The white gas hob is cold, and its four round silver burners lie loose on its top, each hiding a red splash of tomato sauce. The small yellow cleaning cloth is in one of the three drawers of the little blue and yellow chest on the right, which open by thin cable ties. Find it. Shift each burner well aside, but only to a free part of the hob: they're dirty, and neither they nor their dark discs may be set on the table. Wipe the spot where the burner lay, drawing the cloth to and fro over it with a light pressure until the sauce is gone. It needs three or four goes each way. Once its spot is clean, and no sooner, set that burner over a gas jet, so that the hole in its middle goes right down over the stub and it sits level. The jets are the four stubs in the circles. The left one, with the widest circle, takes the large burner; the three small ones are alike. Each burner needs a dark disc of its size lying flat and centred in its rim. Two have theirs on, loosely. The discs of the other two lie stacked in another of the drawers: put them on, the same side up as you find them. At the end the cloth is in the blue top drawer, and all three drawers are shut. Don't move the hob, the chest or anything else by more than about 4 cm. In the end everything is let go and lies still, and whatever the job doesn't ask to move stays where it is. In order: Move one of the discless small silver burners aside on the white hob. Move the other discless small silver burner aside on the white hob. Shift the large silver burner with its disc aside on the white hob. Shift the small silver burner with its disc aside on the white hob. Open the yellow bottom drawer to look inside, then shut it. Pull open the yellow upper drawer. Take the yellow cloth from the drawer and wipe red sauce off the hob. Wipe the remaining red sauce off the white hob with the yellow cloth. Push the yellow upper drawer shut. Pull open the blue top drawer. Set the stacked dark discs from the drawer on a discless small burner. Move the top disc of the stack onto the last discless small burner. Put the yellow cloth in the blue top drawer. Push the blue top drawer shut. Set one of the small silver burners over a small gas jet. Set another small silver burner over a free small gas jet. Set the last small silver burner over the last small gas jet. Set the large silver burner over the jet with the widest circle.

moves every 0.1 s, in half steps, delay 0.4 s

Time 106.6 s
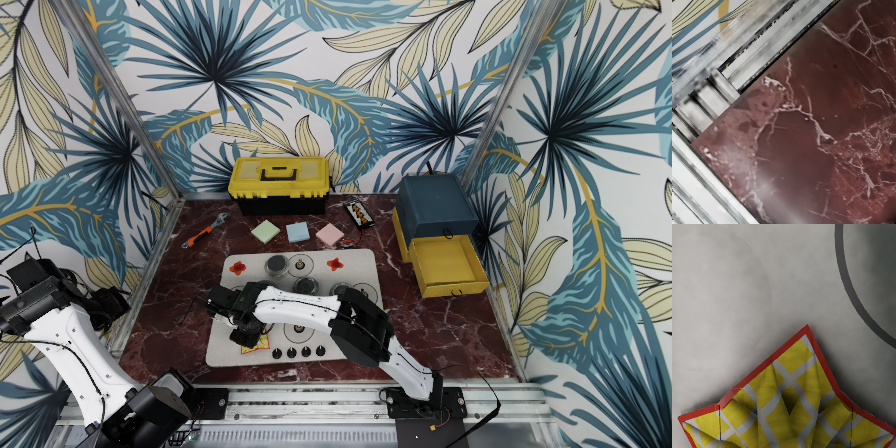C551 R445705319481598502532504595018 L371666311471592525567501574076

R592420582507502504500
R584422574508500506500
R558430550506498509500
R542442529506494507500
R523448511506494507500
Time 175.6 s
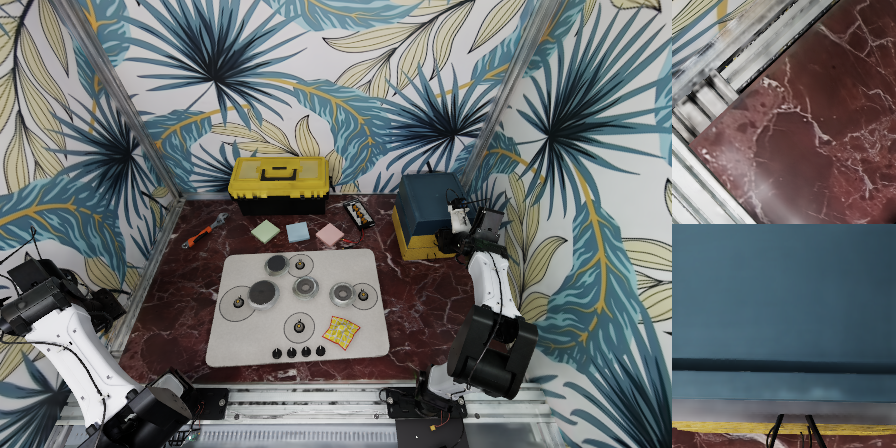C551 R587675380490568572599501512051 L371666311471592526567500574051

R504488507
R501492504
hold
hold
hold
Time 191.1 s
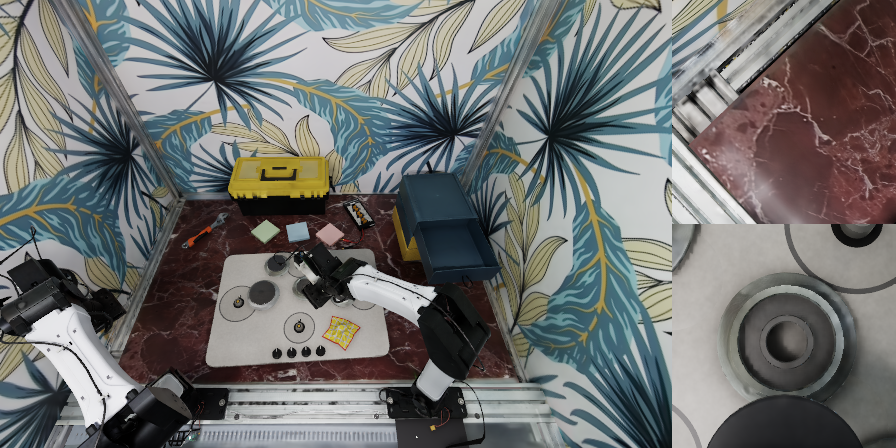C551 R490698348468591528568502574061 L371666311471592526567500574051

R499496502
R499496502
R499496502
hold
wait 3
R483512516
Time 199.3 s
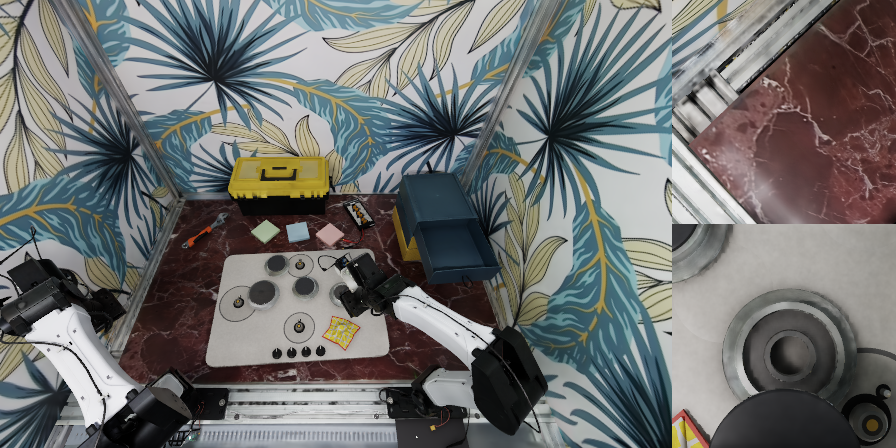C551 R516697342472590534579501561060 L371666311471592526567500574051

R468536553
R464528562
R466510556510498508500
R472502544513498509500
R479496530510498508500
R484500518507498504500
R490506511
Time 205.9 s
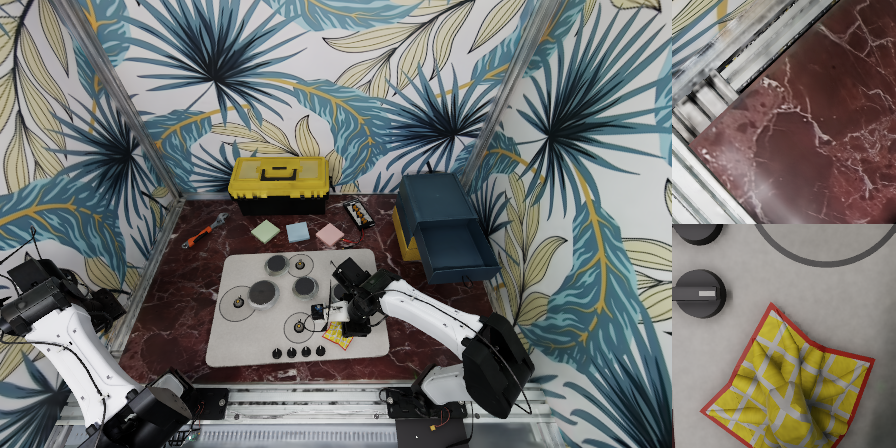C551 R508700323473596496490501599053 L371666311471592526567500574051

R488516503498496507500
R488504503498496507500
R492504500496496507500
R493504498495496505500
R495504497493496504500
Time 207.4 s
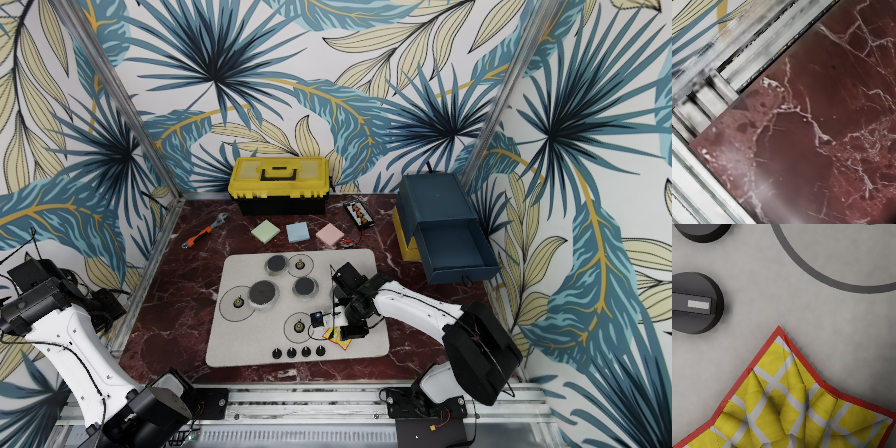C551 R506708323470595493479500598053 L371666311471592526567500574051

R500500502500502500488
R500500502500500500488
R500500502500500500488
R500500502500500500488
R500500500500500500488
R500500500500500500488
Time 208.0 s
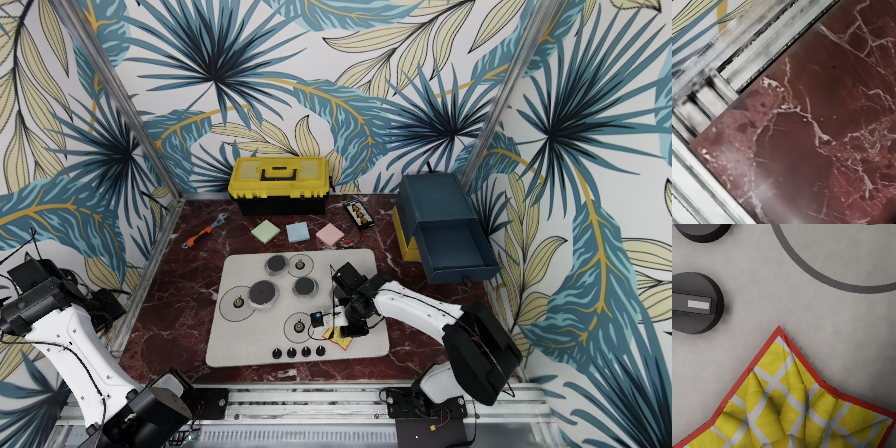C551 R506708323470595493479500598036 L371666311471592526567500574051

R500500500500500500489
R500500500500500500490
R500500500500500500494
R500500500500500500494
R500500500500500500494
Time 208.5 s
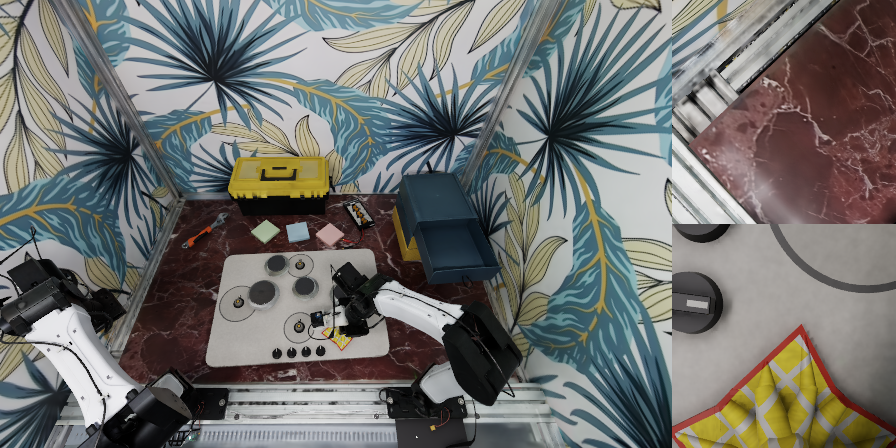C551 R506708323469595493479500598019 L371666311471592526567500574051

R500500500500500500504
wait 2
R500470500
R500440500
R502412501
R507396502
R527396502502520501500
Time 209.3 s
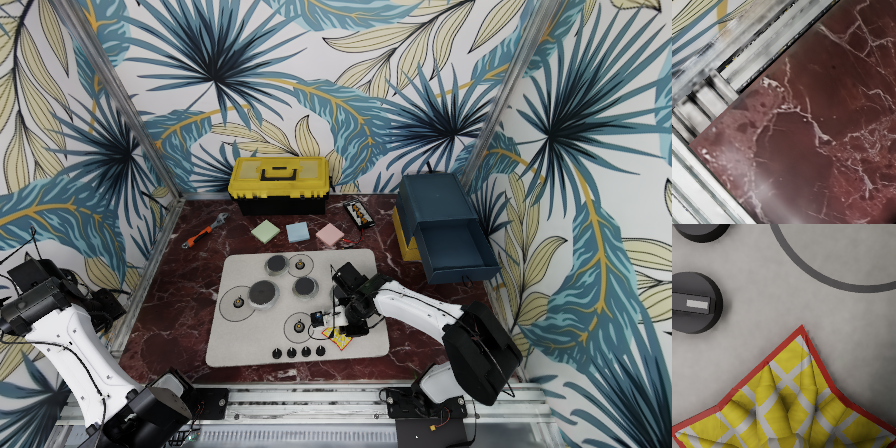C551 R506708323470595493479501598018 L371666311471592526567500574051

R546404501500540502500
R565410503499558502500
R571414511499570504500
R575416519501576504500
R575416521501578504500
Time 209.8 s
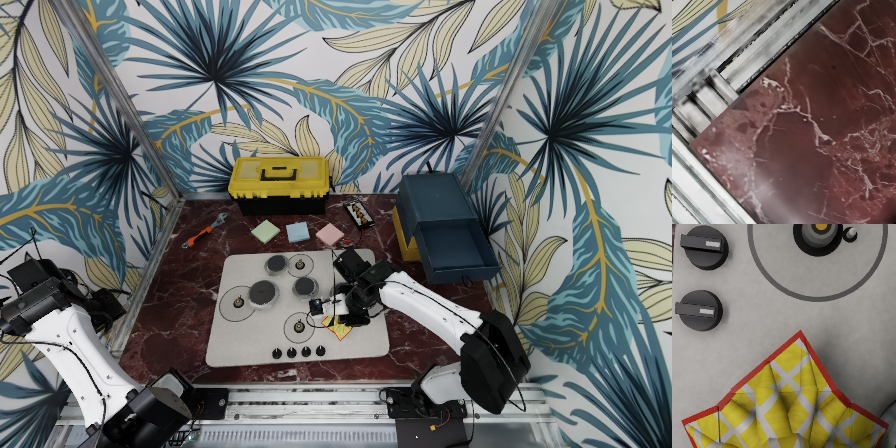C551 R506692325467594496484498599018 L371666311471592526567500574051

R576416523503578505500
R574416523503578505500
R576418523503580505500
R576416523503580505500
R578418522503580505500
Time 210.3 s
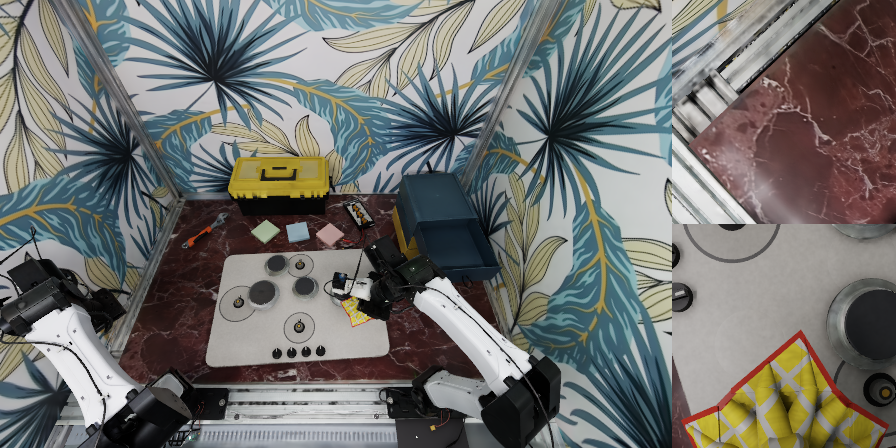C551 R520676328464593512526498597018 L371666311471592526567500574051

R578418522504580507500
R580426524506580507500
R583432527506580507500
R597442542503570503500
R611448559500558500500
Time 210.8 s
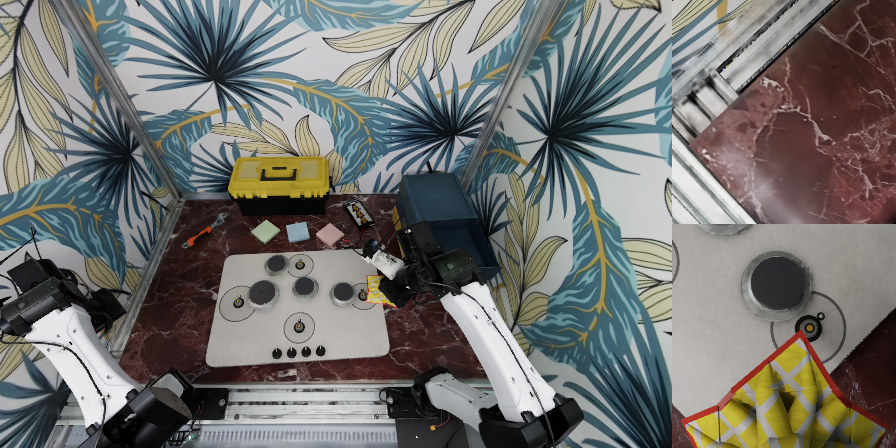C551 R535660333469590530568499573018 L371666311471592526567500574051

R624468578500544498500
R621484583498528499500
R616490585500518498500
R611486590501512496500
R607494591503512495500
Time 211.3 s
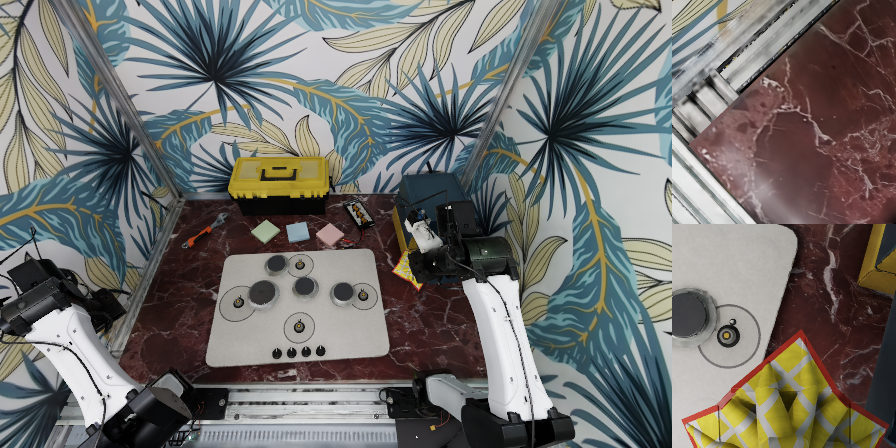C551 R555649342484589543595502533018 L371666311471592526567500574051

R607504591503514495500
R575536564497508495500
R548558544492502494500
R519576520490496492500
R511590510488496493500
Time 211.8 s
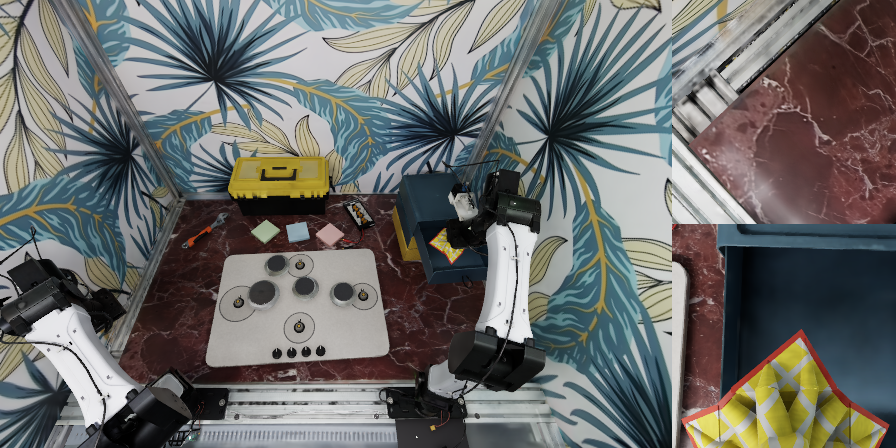C551 R581650359492591540599503513018 L371666311471592526567500574051

R509582510492498492500
R510564514498498490500
R509546518503498489500
R508538517505498488500
R505522513506498490500
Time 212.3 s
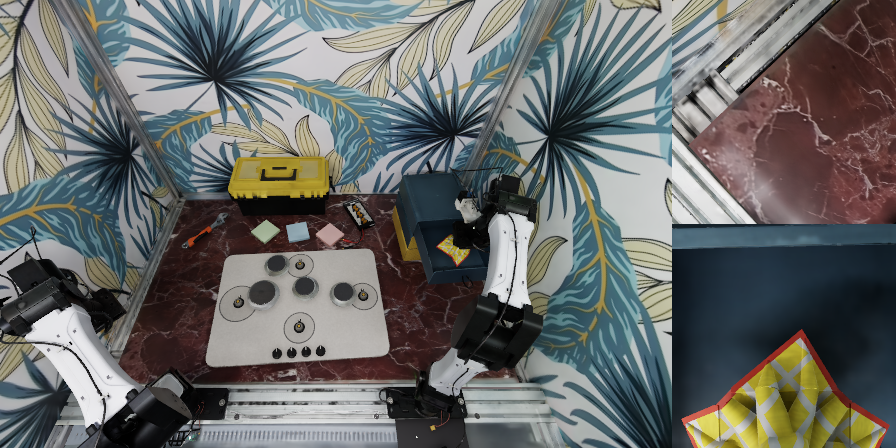C551 R589665364492595531599505509018 L371666311471592526567500574051

R505504511506498490500
R506498507504498491500
R505498503502498493500
R502498501502498493500
R502498501502498493500
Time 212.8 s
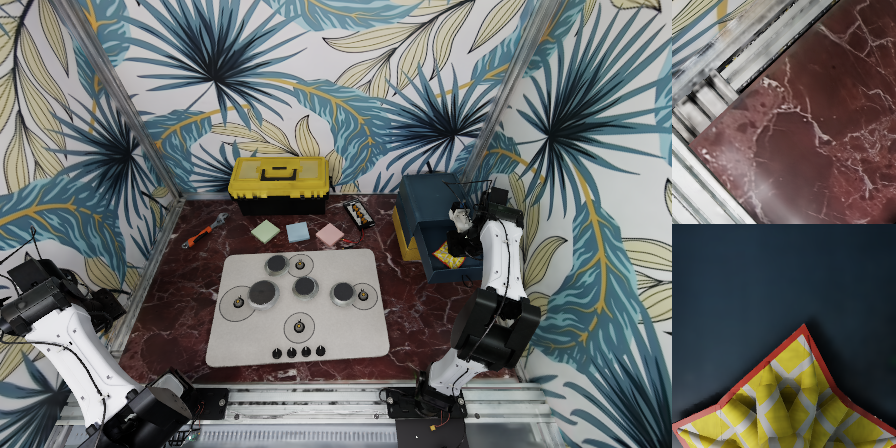C551 R589674366493595529599504509018 L371666311471592526567500574051

R502498500502498493500
hold
hold
R502498500500500498534
R500498500500500500534
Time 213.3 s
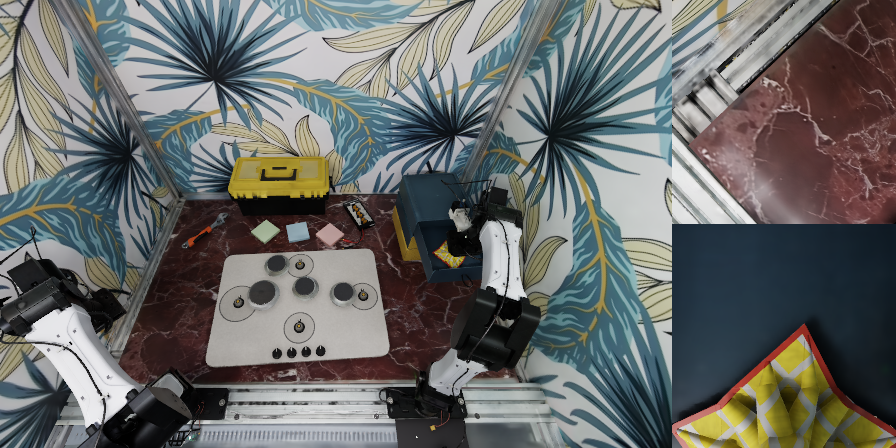C551 R589674366494595530599503510018 L371666311471592526567500574051

R498498500500500500520
hold
hold
hold
hold
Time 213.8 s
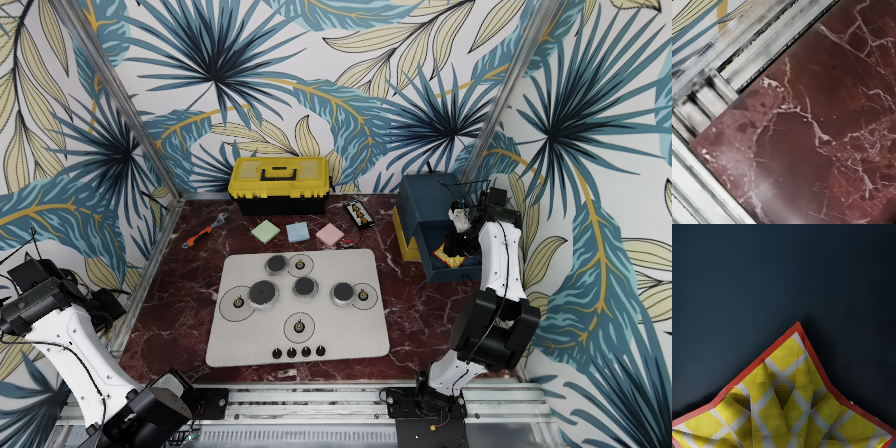C551 R590675366497595531599500510051 L371666311471592526567500574051

hold
R500472500
R500446498
R500422500
R499420496500500502500
R501434454510500506500
R504444417519500510500
R505466387538500511500
R507470385556498509500
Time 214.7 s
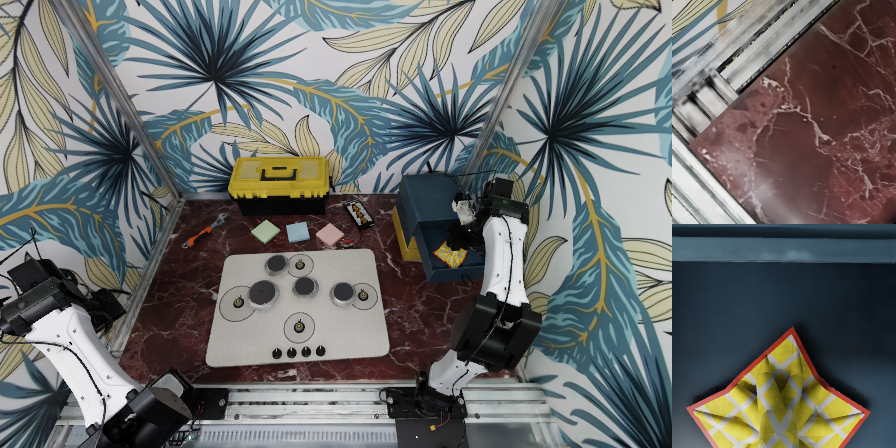C551 R590664367498594535599498510051 L371666311471592526567500574051

R501494405568492508500
R504506433574488507500
R504532468559484504500
R501546494541482500500
R494558518528480497500
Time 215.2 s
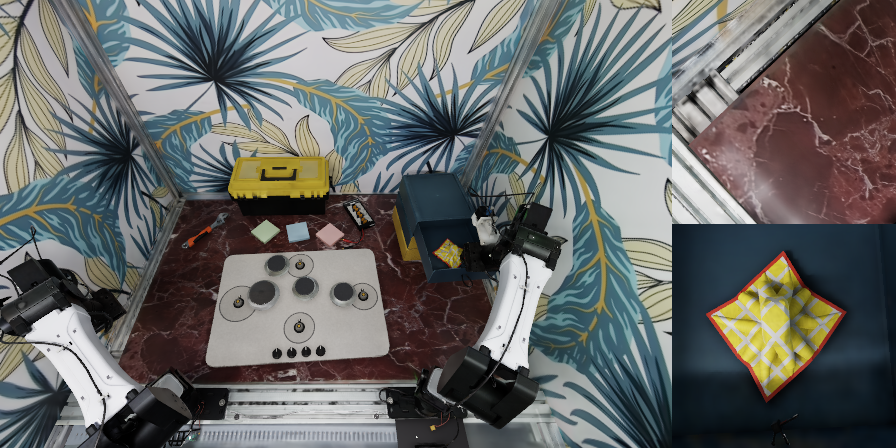C551 R592657346497586551600500505051 L371666311471592526567500574051

R497566523520484497500
R503540522516490496500
R509508520515494494500
R511486518513496495500
R505488513512496497500
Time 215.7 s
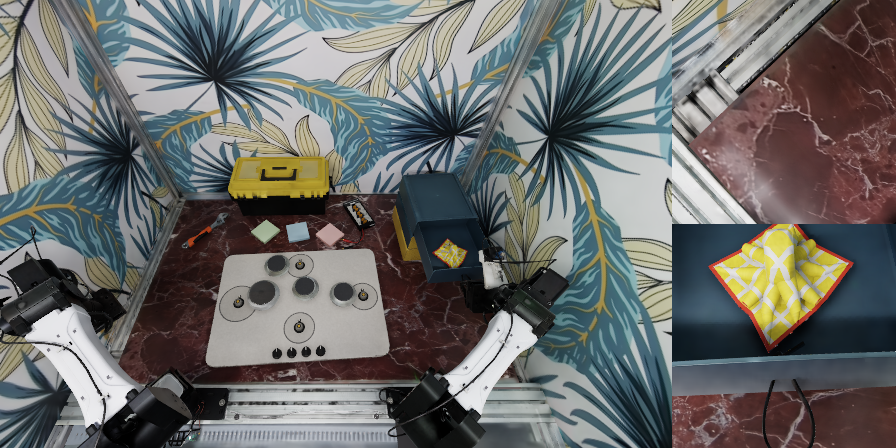C551 R592670335493571570600503507051 L371666311471592526567500574051

R502492508508496500500
R501494506506498501500
R499498504
hold
hold
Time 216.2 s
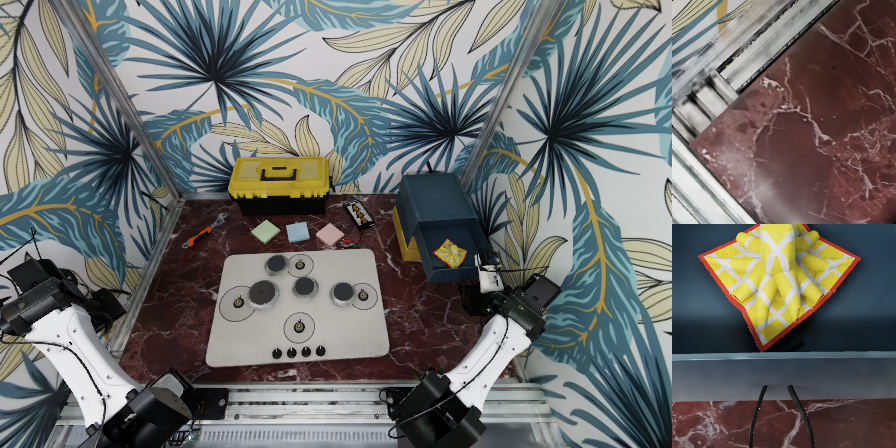C551 R593673337493569572600500510051 L371666311471592526567500574051

hold
hold
hold
R499502515
R497500530
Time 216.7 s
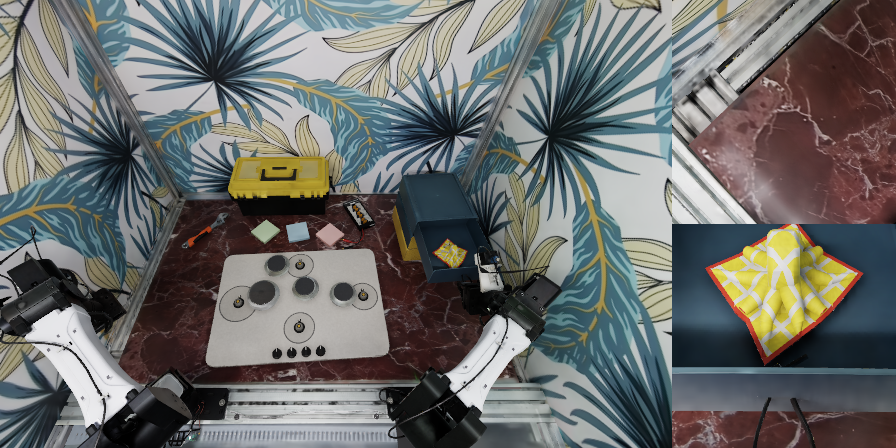C551 R592672338492567574599500511051 L371666311471592526567500574051

R499500548
R500502558
R506500581498506499500
R508492601501510496500
R511484619503510495500
R515472626508512492500
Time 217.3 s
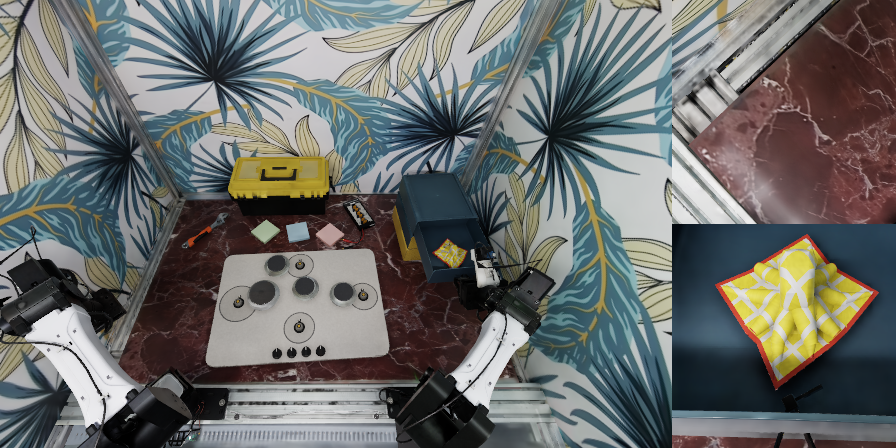C551 R590673343489566574599502514051 L371666311471592526567500574051

R518466630510514491500
R518466632510514489500
R517466619510514489500
R519466609512512491500
R518468580512512491500
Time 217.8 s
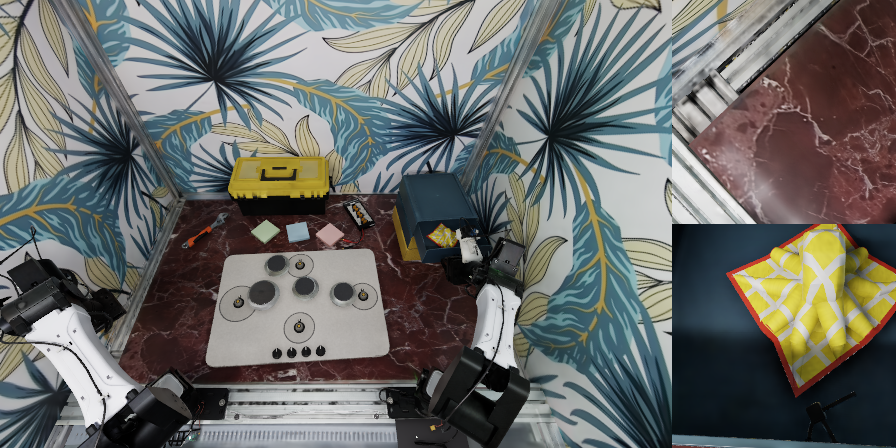C551 R587677361485569570599505516051 L371666311471592526567500574051

R518468564510510491500
R514470550510510491500
R512472549508508492500
R512474538509506494500
R510476533509506494500
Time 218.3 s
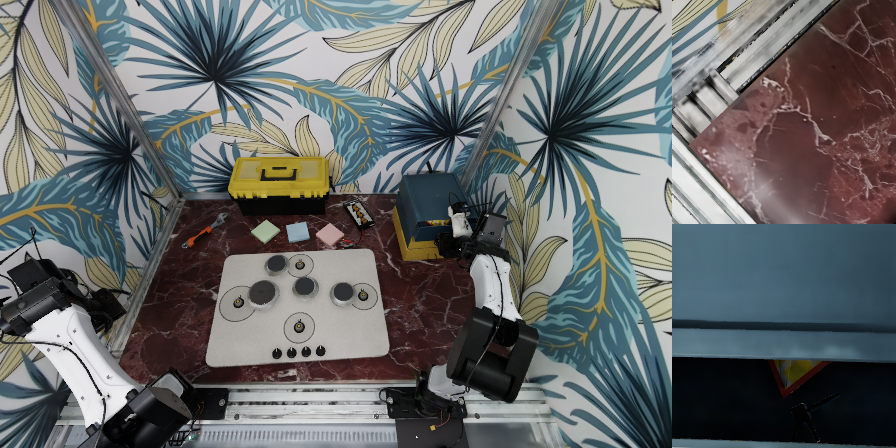C551 R587676378487569571599504514051 L371666311471592526567500574051

R510476524509506494500
R510476522507506494500
R510478522507504494500
R509478520507504494500
R508482517507504494500
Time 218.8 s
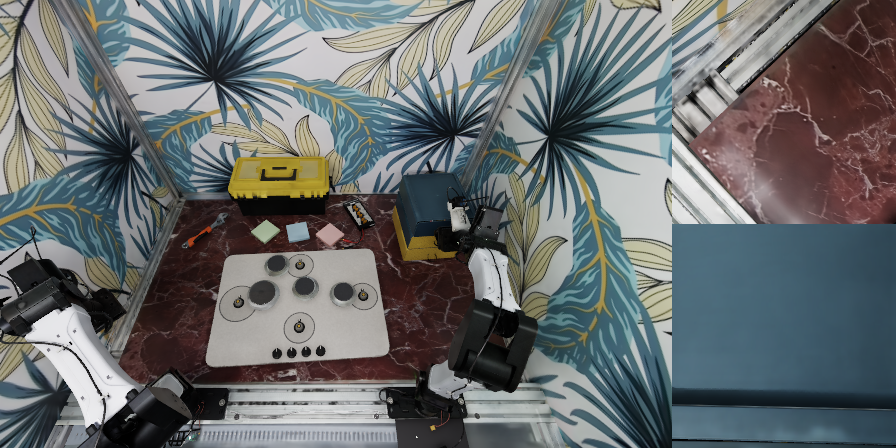C551 R587675382488569572599504513051 L371666311471592526567500574051

R505486513505502495500
R505486511505502497500
R502488510
R501490506
R499492506
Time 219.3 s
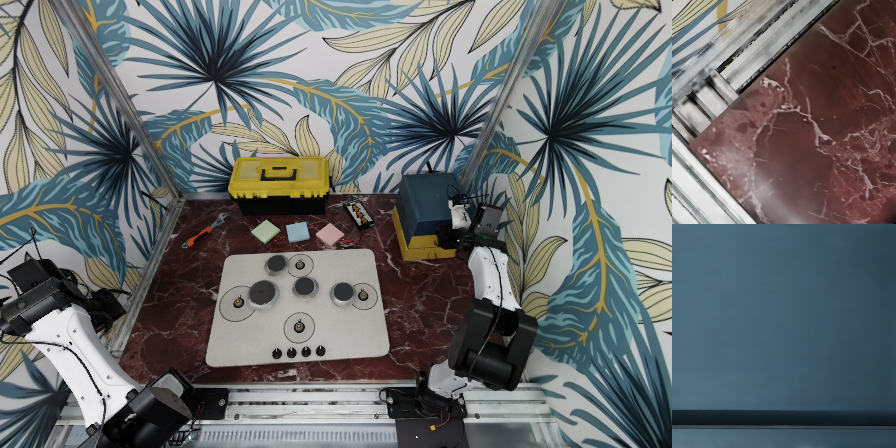C551 R588674384491568573599502511051 L371666311471592526567500574051

R501494504
R501494504
R499496502
hold
hold
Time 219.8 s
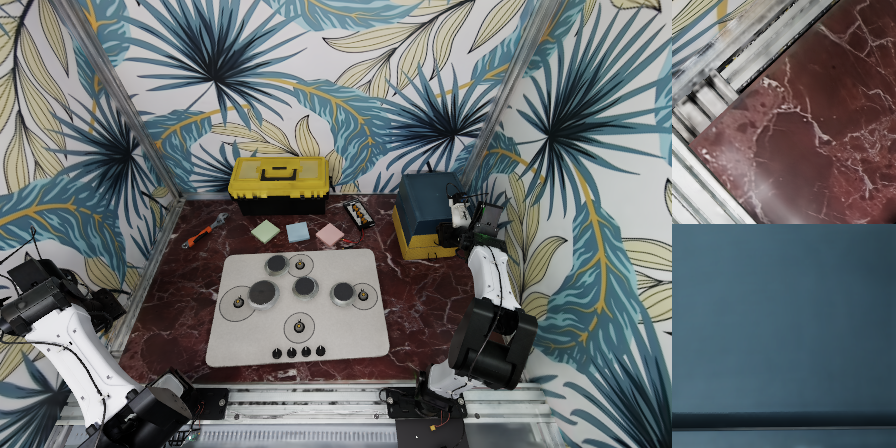C551 R588673385492567573599501510051 L371666311471592526567500574051

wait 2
R503496468
R505492437
R502490409
R499500387494498501500
R449518393488496503500
R402538405483496506500
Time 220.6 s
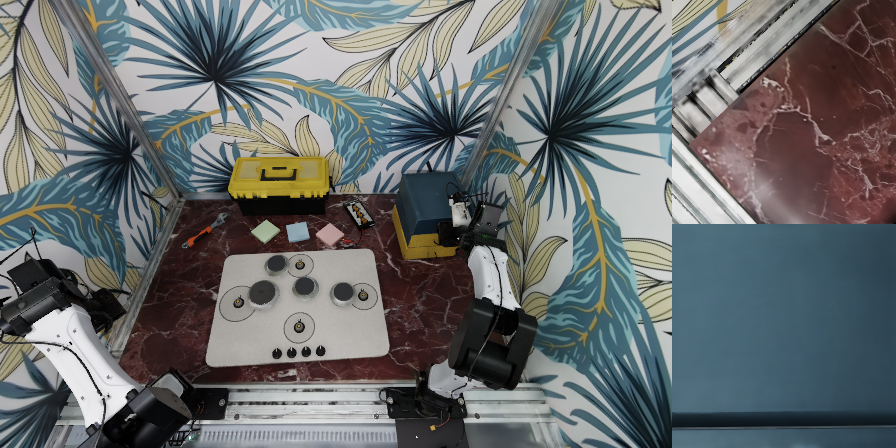C551 R588672385492566575599500510051 L371666311471592526567500574051

R364550416479496507500
R362550425479502507500
R378552429479510505500
R391558432478516503500
R398566437472512497500
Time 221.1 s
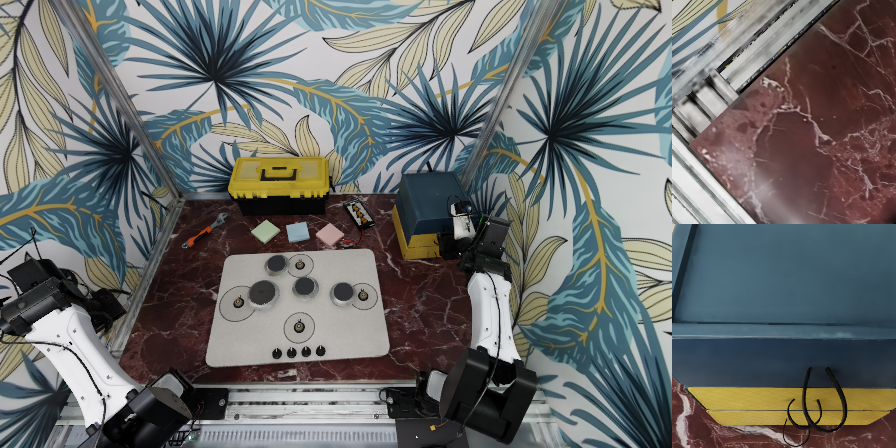C551 R580664371491560580599497513051 L371666311471592526567500574051

R404572443467508492500
R411582450461498483500
R413586456457486476500
R410582462456478472500
R406574463458472471500
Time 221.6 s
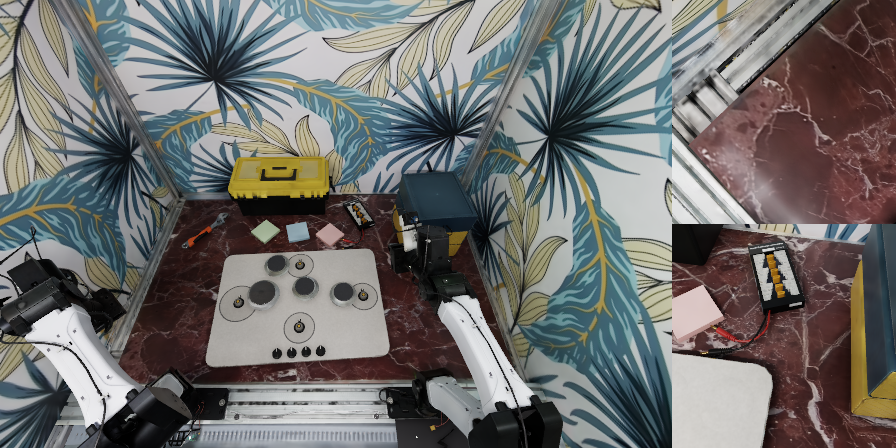C551 R545665362480560577597502524051 L371666311471592526567500574051

R404574462457468469500
R404576460457464469500
R405576457457462469500
R404578454457458469500
R418572452459460469500
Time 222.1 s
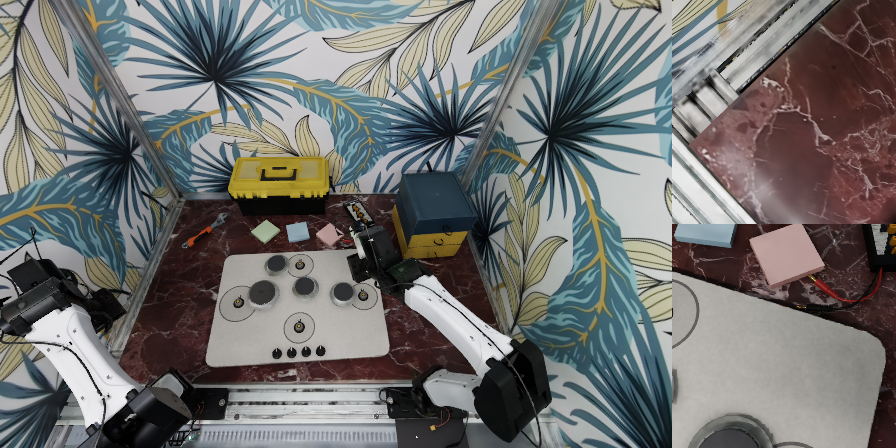C551 R518675359473576559591500542051 L371666311471592526567500574051

R435566452464462470500
R462556456469470473500
R481550457471474474500
R507542461476482477500
R524536463480488478500
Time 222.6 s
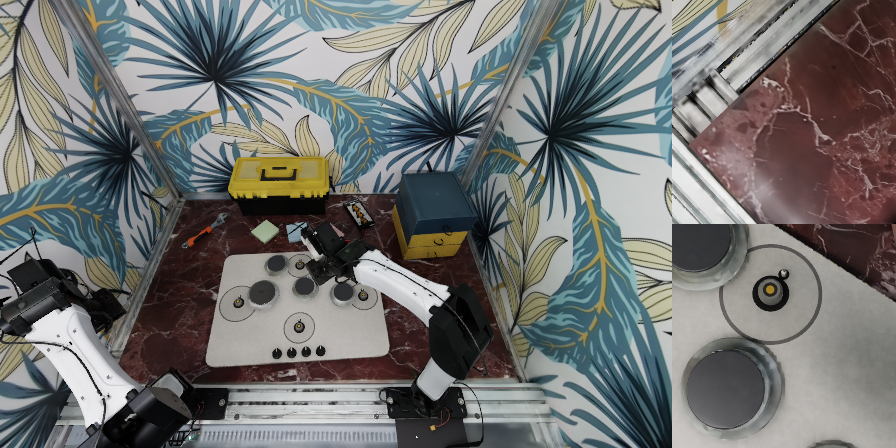C551 R491684358470588537577500564051 L371666311471592526567500574051

R535534465483492480500
R536530469485494481500
R532528471486496483500
R533528473487496482500
R529526474488496484500
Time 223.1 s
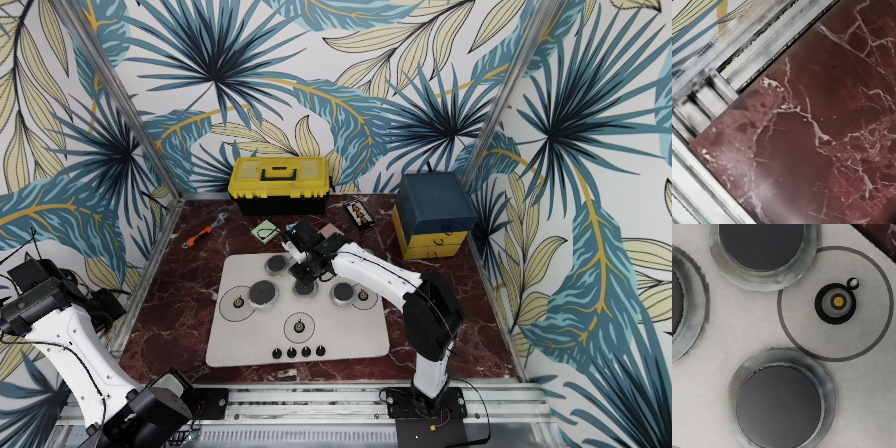C551 R482688356470591527570502572051 L371666311471592526567500574051

R524522480490498486500
R519520485491498490500
R514516490494500493500
R509510496
R506506499
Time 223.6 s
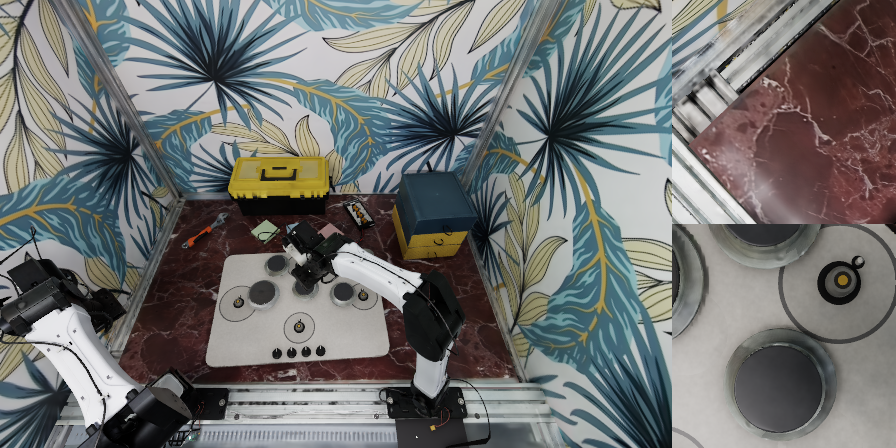C551 R484689354473593524568501573051 L371666311471592526567500574051

R504504499
hold
hold
hold
hold
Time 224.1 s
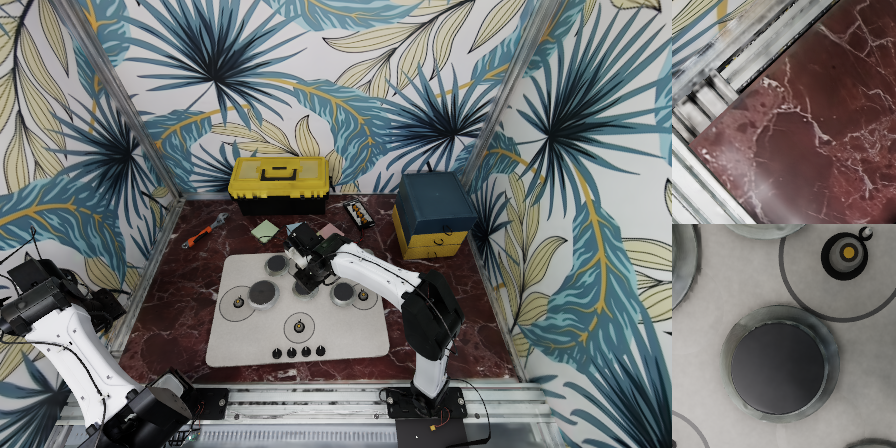C551 R486691353477595521568501573051 L371666311471592526567500574051

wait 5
R483524514500500502525
R469550526500500502525
R464572529500498500513
R467580525
R476566518
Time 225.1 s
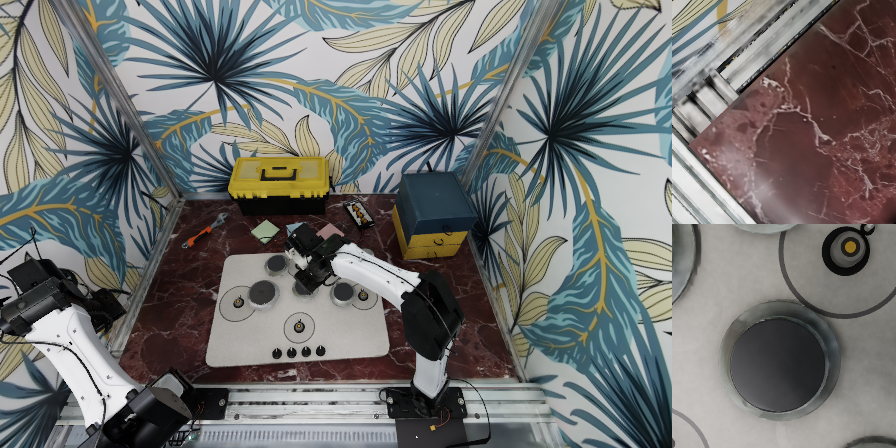C551 R486691353477595520568501573057 L371666311471592526567500574051

R484554512
R488540509503500505500
R490532509
R490518509
R491510506
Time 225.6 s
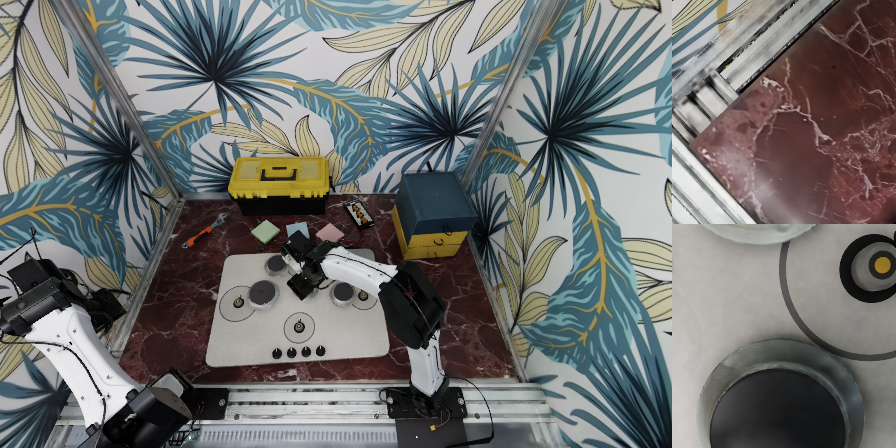C551 R482705356478596519568501574075 L371666311471592526567500574051

R493508504
R494508501
R496508499
R498510499
R498508499
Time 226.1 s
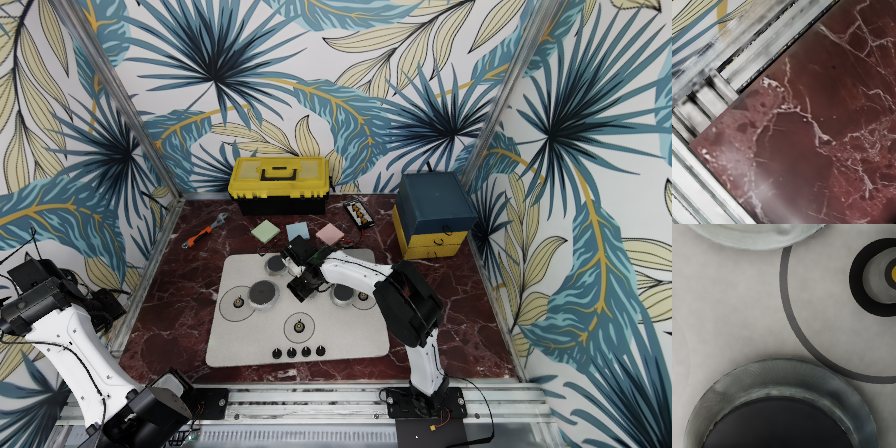C551 R481709357477595521568501574075 L371666311471592526567500574051

R500504500
hold
hold
hold
R498500500500500500494
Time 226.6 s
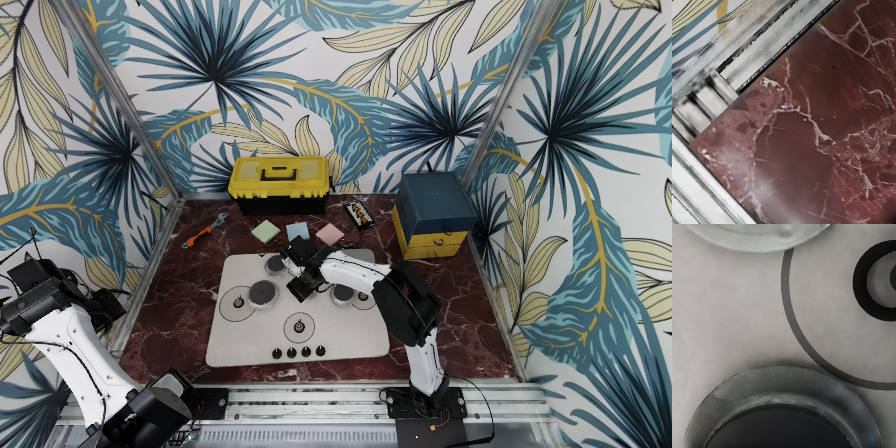C551 R481710357476595520568501574075 L371666311471592526567500574051

R498500500500500500494
R500500500500500500488
R500498500502500500488
R500498500502500500488
R500498502502500500488
R500498502502500500494
R500498502502500500494
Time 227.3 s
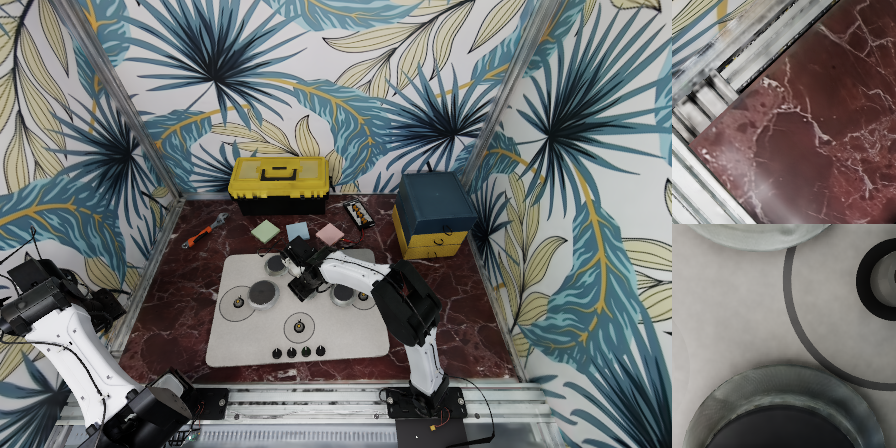C551 R480710357476595520568501574065 L371666311471592526567500574051

R507478496497500497494
R514456490494500493504
R508432490497500497500
R495408495503500503500
R488408468511492512500
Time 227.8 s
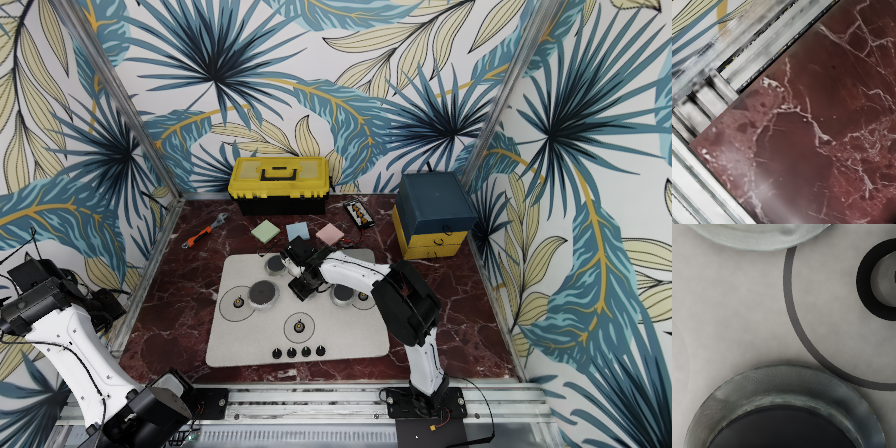C551 R480710357476595520568501574063 L371666311471592526567500574051

R482412434515482519500
R481426398518474522500
R476444386518470522500
R477464388516470523500
R476472395516470523500
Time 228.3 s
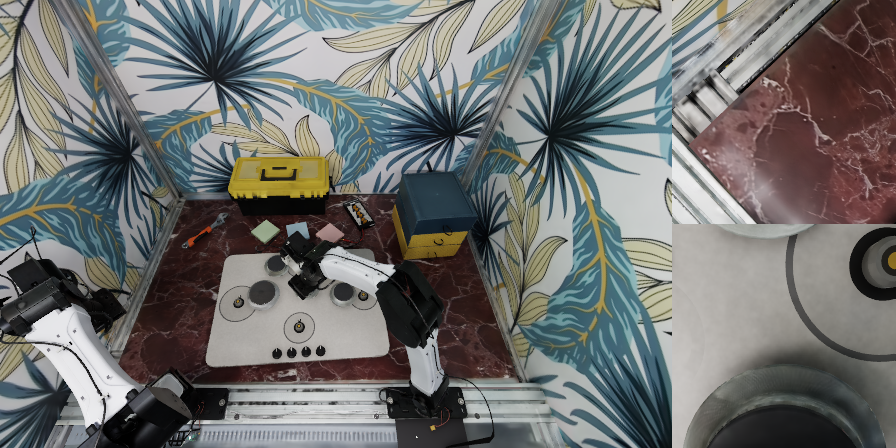C551 R482704354478596518567501575063 L371666311471592526567500574051

R482480426514478521500
R481484457513488519500
R477488491514496521500
R472492505514498521500
R480496503511498518500
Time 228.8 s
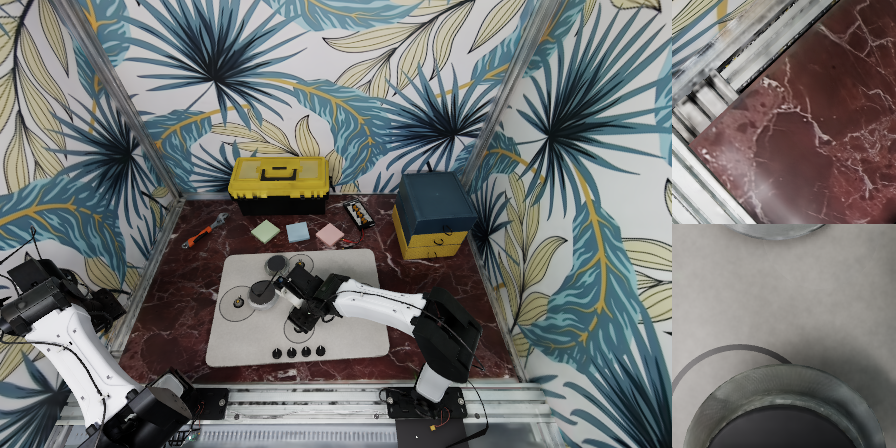C551 R481701329468593517551502586063 L371666311471592526567500574051

R486500501508498515500
R486492501507498511500
R484484502507500511500
R483476504507500511500
R484478502504500509500
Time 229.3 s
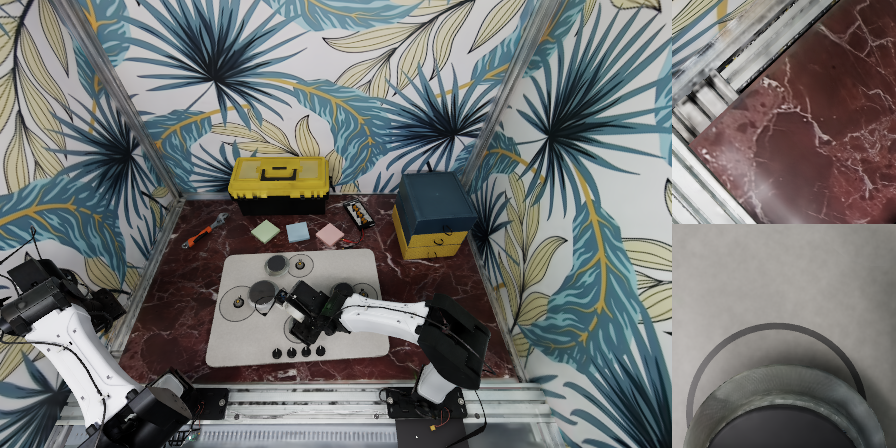C551 R481706325464591518548501588063 L371666311471592526567500574051

R486480501504498509500
R488480501504498509500
R488480501504498507500
R492482500503500505500
R494486499
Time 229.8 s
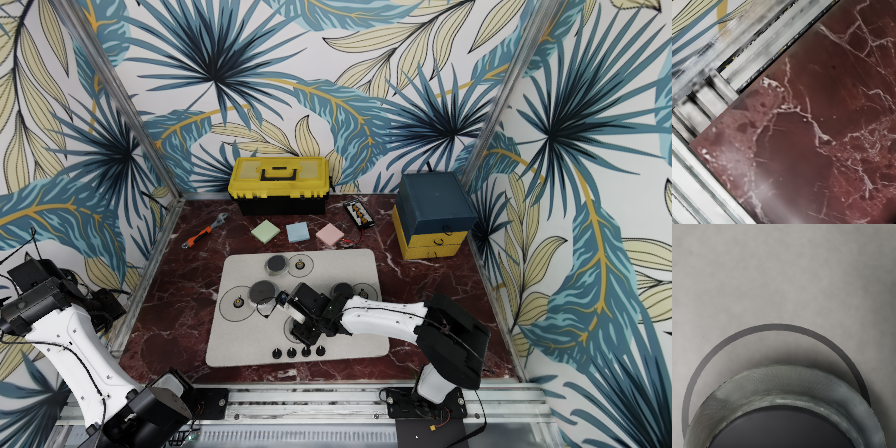C551 R481707325463591519548501588063 L371666311471592526567500574051

R496490501
R497494503
R499496502
R499498502
hold
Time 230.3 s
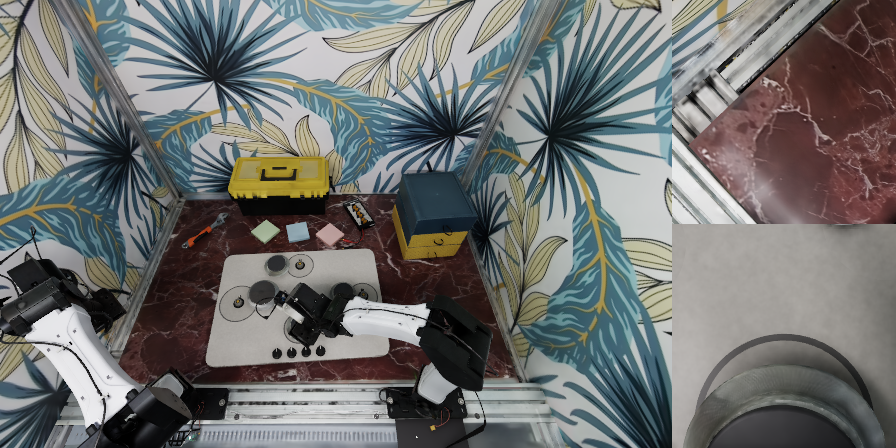C551 R480705325460589520547501588063 L371666311471592526567500574051

R499498502
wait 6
R496502501
R494506501
R494508501
R494512501
R496516501
R496520501
R498524500
R498528500
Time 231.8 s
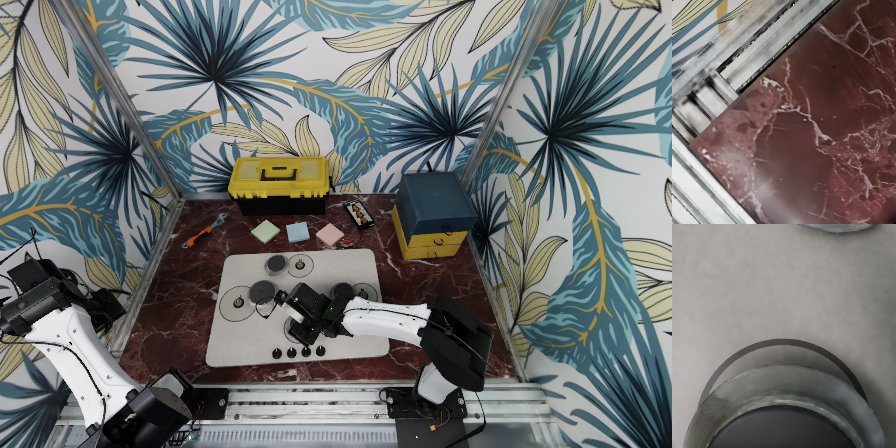C551 R479704325459589521547501588063 L371666311471592526567500574051

R500530500
R500530500
R502528500
R502524500
R503522497
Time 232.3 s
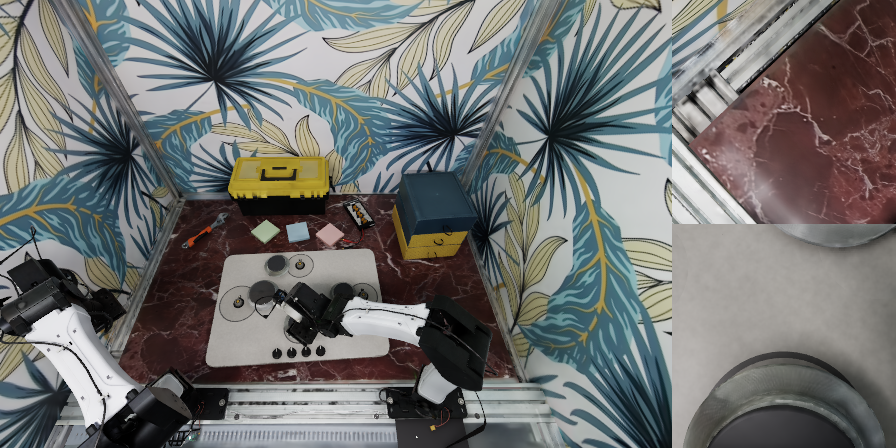C551 R478704326458588521547501588063 L371666311471592526567500574051

R503522497
R503522497
R503522497
R505520497
R505514497
R504508499
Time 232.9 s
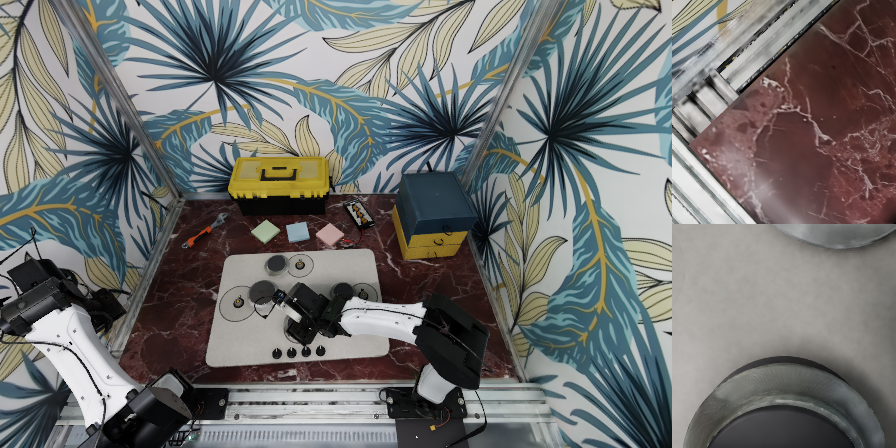C551 R478705326458588521547501588063 L371666311471592526567500574051

R504508499
R504508499
R504508499
R504506499
R504502499
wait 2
